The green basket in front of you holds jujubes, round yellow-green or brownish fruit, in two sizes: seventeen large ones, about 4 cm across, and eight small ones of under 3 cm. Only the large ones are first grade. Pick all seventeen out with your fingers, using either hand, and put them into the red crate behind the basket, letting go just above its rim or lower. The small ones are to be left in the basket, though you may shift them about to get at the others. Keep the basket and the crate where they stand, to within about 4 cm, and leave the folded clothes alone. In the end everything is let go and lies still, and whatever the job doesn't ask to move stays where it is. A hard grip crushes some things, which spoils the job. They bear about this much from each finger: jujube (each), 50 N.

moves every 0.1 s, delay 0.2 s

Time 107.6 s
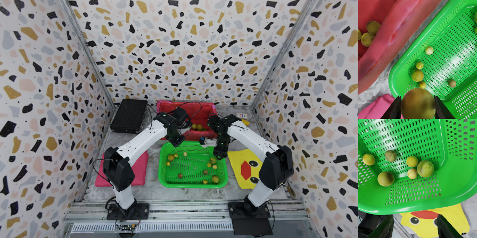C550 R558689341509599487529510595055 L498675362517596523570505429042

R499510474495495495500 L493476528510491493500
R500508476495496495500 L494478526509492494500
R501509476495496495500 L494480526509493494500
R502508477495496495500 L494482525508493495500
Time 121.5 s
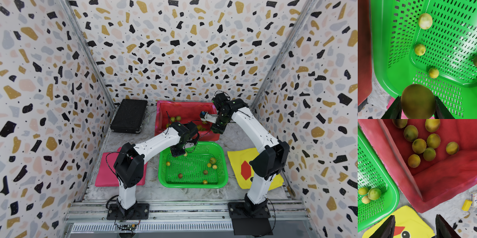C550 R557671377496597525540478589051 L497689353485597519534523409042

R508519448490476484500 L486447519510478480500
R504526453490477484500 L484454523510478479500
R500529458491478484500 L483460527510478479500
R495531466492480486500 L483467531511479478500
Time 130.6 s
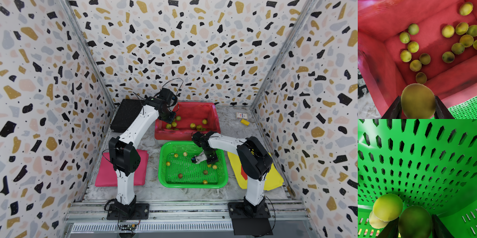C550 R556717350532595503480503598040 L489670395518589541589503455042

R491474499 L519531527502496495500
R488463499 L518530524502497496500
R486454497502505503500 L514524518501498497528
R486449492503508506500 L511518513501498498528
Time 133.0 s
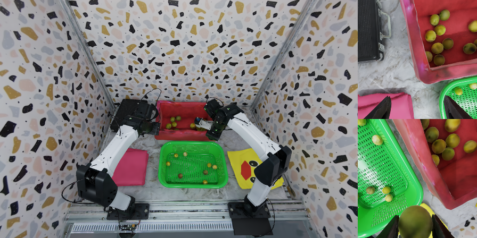C550 R548671366495597523547482586040 L463668375509583554599500483069

R482487541510512515500 L468498485506491499500
R483487538509511514500 L471498487506492499500
R486486528508508512500 L481497494505495499500
R487486526508507512500 L485498496504497500500
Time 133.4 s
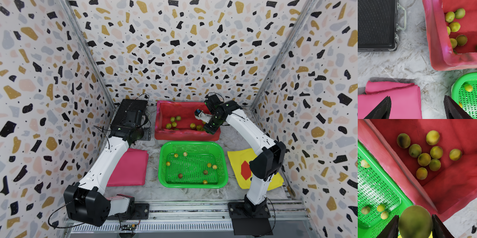C550 R545671377490595529559482579040 L452668367504581559600500494069

R488486524507506511500 L487499497503498500500
R488485523507505510500 L488500497502498500500
R488486522507504509500 L489499497
R488487519506504509500 L491499497502500499500
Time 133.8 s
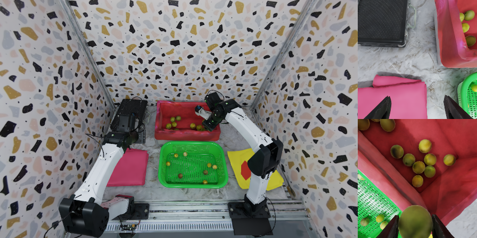C550 R544671383487594533565483574040 L446668363500579561600500500069

R489486518506504509500 L492501497
R489486518506503508500 L495501498
R490486517506503508500 L497501499501501500500
R490486517506503508500 L496501499
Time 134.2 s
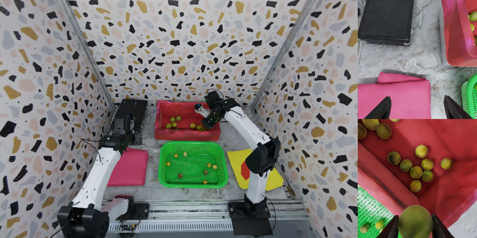C550 R543671386485593534568484572040 L442668361499578562600500502069

R490486517506503508500 L495501498
R490486516506503507500 L495501499
R491486514506502507500 L498502500
R491486512506501506500 L500502501
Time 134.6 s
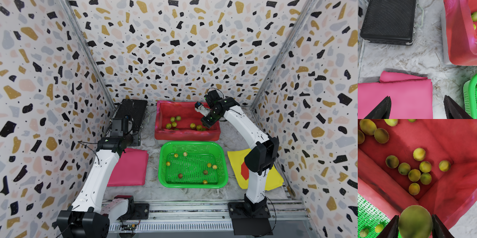C550 R543671388485592535569485570040 L440667359498578563600500503069

R492486510506501506500 L501502502
R492486510505501506500 L501502502
R492486510505501506500 L501502502
R493487509505501505500 L501502502
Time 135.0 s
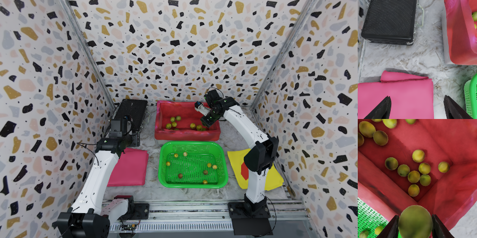C550 R543671389484592536570485570040 L440667359498578563600500503069

R495492506503501504500 L501502502
R497497502 L501502502
L500501502
L500501502
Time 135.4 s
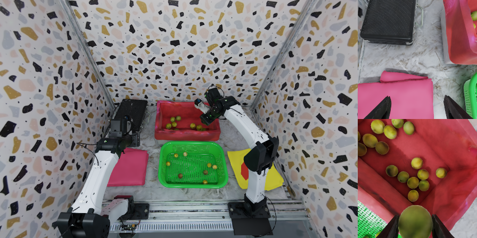C550 R541668391481590540571485568040 L440668359499578563600500502069

L500501502
hold
hold
hold
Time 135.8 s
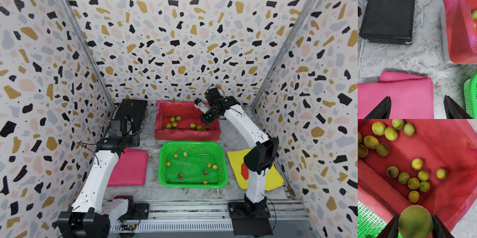C550 R540667391480589540572486568040 L440668359499578562600500501069

hold
R496501510499503501500
R491502520499507503500
R490514524497511505500
R492530519493514505500
R495540512492516506500
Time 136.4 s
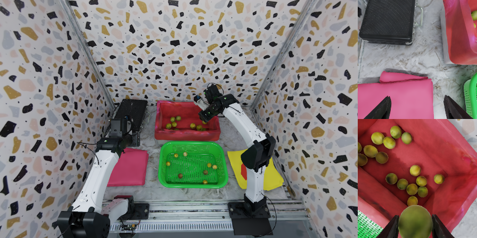C550 R537666398478587543575487564040 L440668359499578563600500501069

R495540512494517507500
R496535509497516507500
R496533509497513506500
R497522507499509504530
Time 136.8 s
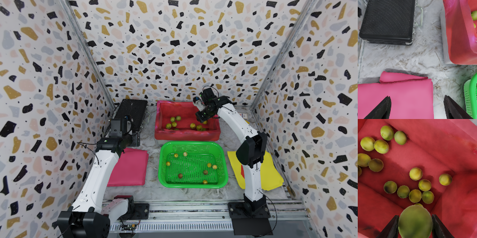C550 R536676400480590540584494554040 L440668359499578563600500501069

R498512505500505503530
R504500499500503501518
R509493493
R517479486500504500500
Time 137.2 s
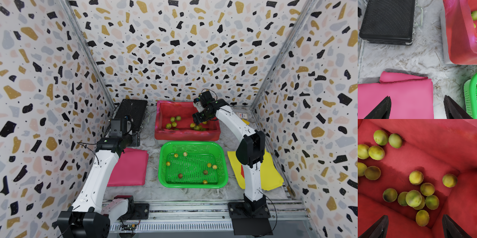C550 R535681403479589541588499547069 L440668359499578563600500501069

R524465480501506500500
R532460472503508500500
R537462467504509500500
R540476464503509500500
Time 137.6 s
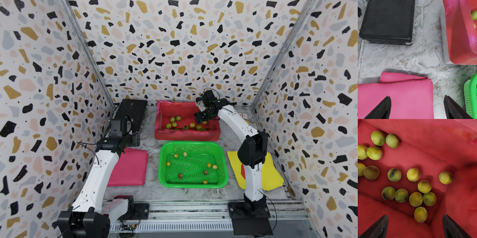C550 R539677401480588543590500544069 L440668359499578563600500501069

R541487468504510499500
R540495472505510499500
R540497474506511499500
R539495475508511500500
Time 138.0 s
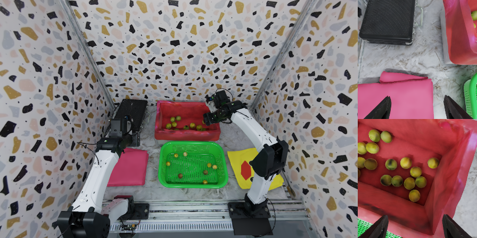C550 R550669391482587546593500536069 L440668359499578563600500501069

R539494476509511500500
R539494475509511500500
R539495476508511500500
R539497475508510500500
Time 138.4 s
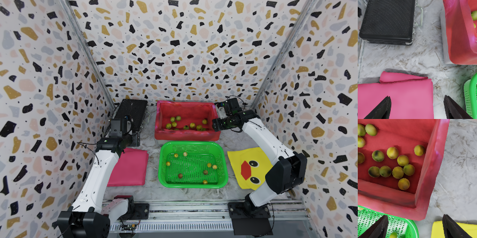C550 R563669382486585552597500526069 L440668359499578563600500501069

R539499475507510499500
R538500475507509499500
R535499477506508499500
R524500483504505499500
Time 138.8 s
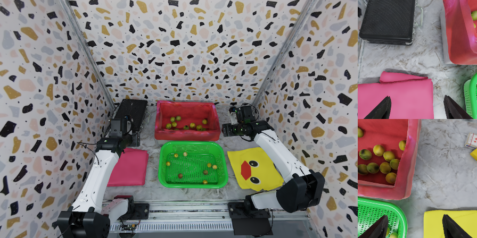C550 R576669373492581559599500514069 L440668359499578563600500501069

R520501485503503499500
R517503486503502498500
R516505486502502498500
R513503486
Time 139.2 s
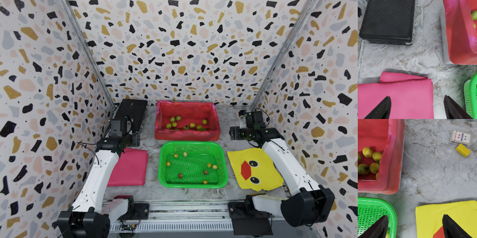C550 R584668369495578562600500507069 L440668359499578563600500501069

R511502489502500499500
R510503489
R508504490
R506504490
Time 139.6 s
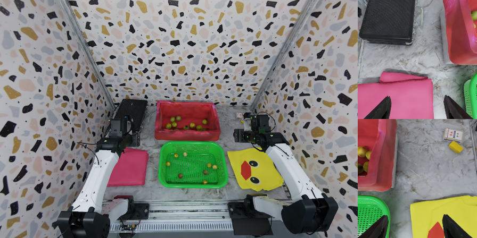C550 R588668366498577563600500504069 L440668359499578563600500501069

R506504490
R506505490500499498500
R506505490
R503506491
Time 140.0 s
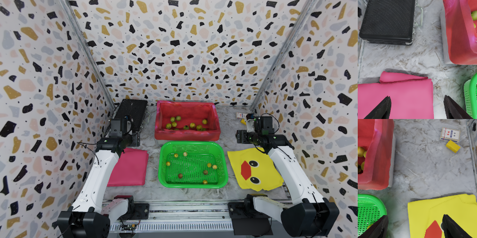C550 R591667364498576564600500503069 L440668359499578563600500501069

R502505492
R501506493
R500506493
R501506493
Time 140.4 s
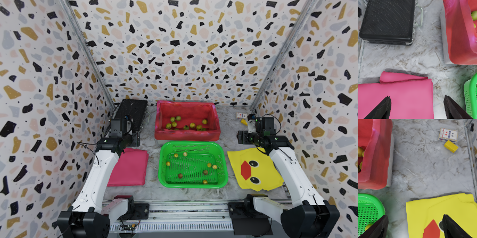C550 R592667364498576565600500503069 L440668359499578563600500501069

R500505493
R500504495
R500502497
R500502498
R500502499
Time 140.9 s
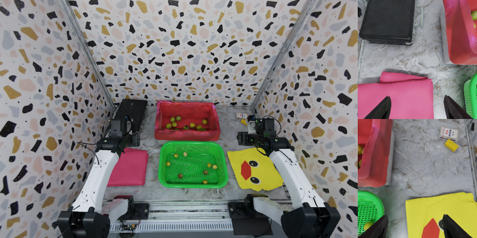C550 R592668362498576564600499504069 L440668359499578563600500501069

hold
hold
hold
hold
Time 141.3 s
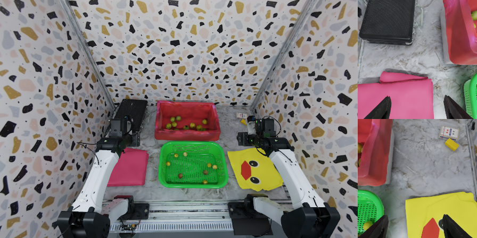C550 R592669362498577564600499504069 L440668359499578563600500501069

hold
hold
hold
hold
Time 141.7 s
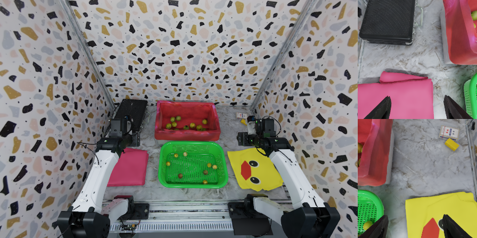C550 R592669362498577564600499504069 L440668359499578563600500501069

hold
hold
hold
hold
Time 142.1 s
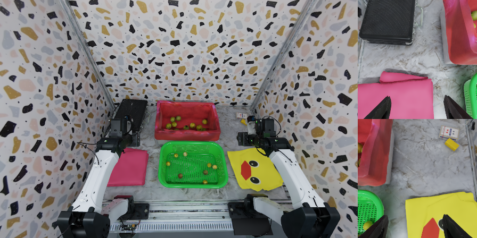C550 R592669362498577564600499504069 L440668359499578563600500501069

hold
hold
hold
hold
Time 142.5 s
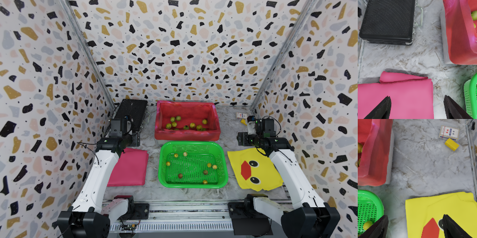C550 R592669362498577564600499504069 L440668359499578563600500501069

done
